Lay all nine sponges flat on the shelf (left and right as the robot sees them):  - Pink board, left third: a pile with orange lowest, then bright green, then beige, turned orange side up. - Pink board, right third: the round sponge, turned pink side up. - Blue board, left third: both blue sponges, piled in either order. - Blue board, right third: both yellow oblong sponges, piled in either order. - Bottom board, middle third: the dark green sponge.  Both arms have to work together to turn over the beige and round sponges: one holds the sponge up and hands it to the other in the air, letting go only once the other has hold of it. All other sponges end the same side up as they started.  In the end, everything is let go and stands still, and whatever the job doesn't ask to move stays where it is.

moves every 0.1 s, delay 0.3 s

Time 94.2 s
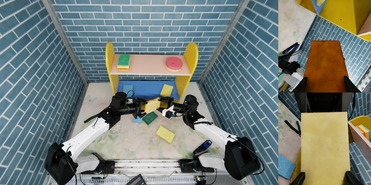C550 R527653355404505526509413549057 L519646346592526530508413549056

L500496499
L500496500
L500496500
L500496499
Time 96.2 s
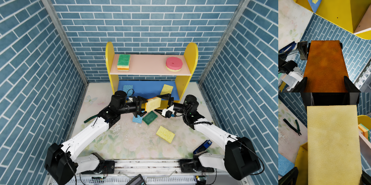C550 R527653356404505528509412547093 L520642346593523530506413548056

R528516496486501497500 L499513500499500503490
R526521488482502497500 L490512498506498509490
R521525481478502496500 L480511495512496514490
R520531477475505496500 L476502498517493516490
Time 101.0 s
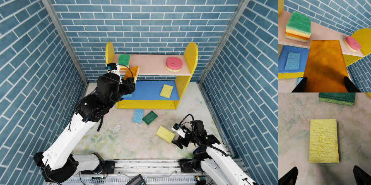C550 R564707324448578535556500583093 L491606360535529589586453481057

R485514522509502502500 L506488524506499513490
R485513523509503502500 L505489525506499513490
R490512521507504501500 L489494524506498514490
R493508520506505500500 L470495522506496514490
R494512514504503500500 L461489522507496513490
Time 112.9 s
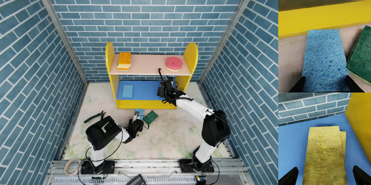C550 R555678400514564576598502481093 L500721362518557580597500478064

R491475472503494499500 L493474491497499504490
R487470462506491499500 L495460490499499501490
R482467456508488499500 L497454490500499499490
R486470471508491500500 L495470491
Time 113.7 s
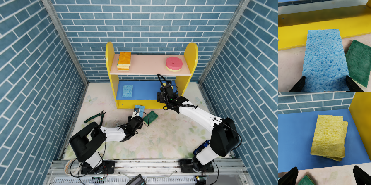C550 R551674387507562578600499492093 L500705360519556581597499477064

R503480470510477505500 L507460496514490498490
R504481480508482505500 L501476496510492499490
R502484483508482505500 L498484497507493500490
R495489483507481504500 L498486499506493499490
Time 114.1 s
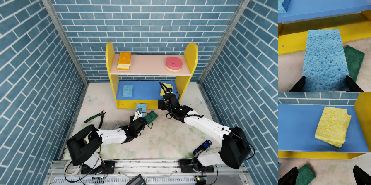C550 R551676376496559581600498506093 L504697358517549585598502479064

R497496479506481503500 L501485498506494499490
R497491483506484503500 L502487498505495498490
R494488487507486503500 L499491499504496499490
R493488489507488503500 L497494500502496499490
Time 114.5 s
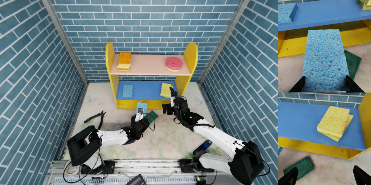C550 R555676369482555582598500522093 L505693357514544589598503483064

R494490489506490503500 L497496499502497500490
R496490489506491503500 L497496499502497500490
R496489490506492503500 L497496499502497500490
R497490491506492503500 L498497499
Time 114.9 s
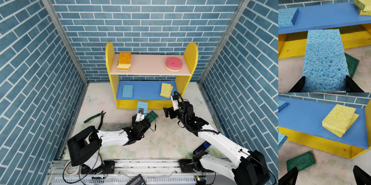C550 R555677365472552581594500533093 L506691357513542590599503484064

R497490491505492503500 L498497500
R496490494505494503500 L499498500
R495489496504495503500
R495488498504497503500
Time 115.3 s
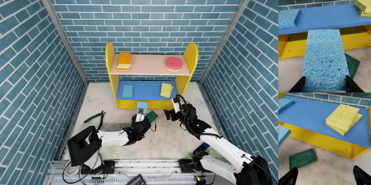C550 R556677362467550580592499539093 L506690356511540591599503486064

R496489499503497503500
R497489499503498503500
R497489499503498503500
R497490499503499502500
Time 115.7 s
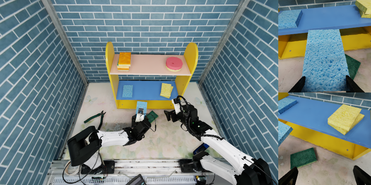C550 R556677361465550579591499541093 L505690357510540591599503487064

R498492500
R498496500
R499498500
R499498500
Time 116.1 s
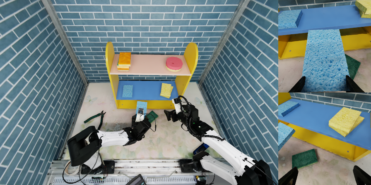C550 R555675361463547580591500542093 L506690357510540591599503487063

R500498501
R500498501
hold
R499498500
R499498500
R500498501
hold
R499498500
L488494498494501502490
L476488497487502504490
L471473514488502500490
R500498501 L469465532490500496490
L476481539492501499490
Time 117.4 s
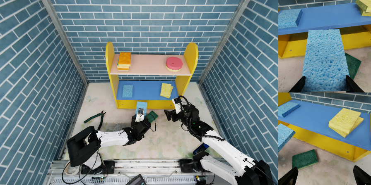C550 R555675361463547580591500542093 L504689356510542590599505486063

L484498537492504502490
L491508534493506504490
L498513525494506504490
L494508526493504504490
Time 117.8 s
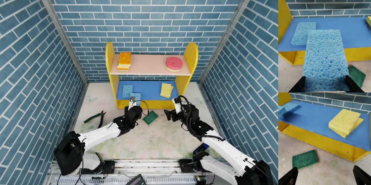C550 R555674361463547580591500542093 L493675367508545589600497492063

L489503529493503503490
L486499531493501502490
L482498532494500501490
L484499531494500501490
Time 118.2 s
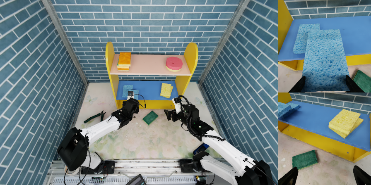C550 R555674361463546580591500542093 L490676376508550586600499491063

L488501526494501501490
L489509526494501501490
L490519525494501502490
L493527524495501501490
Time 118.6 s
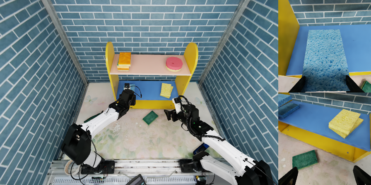C550 R555674361463546580591500542093 L483671387504553585600499495063

L497528522497501501490
L501524516498502500490
L503517514
L503510512
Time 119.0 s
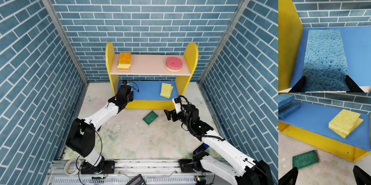C550 R555674361463546580591500542093 L479674394502557582600500498063

L502506510
L502506508
L501506507
L501507507500502499528
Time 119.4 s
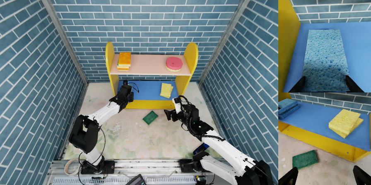C550 R555674361463546580591500542093 L479679396502558581600501497063

L501507506500502499528
L501507505500501499522
L502504503
L501494493499501500500
